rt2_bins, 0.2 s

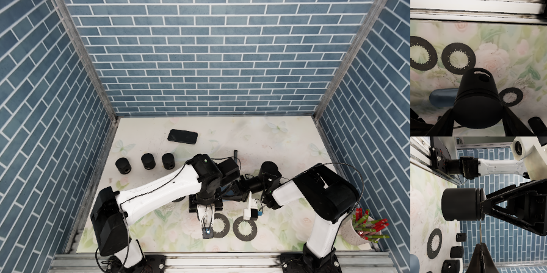R 197 -1 158, -32 95 0, 0 0 100, 2. L 145 61 174, -1 1 -100, -5 100 1, 56. Camera -130 62 889, 64 0 -77, -1 -100 0

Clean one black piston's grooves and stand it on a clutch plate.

0 129 129 126 128 128 128 255 128 128 128 128 128 128 213
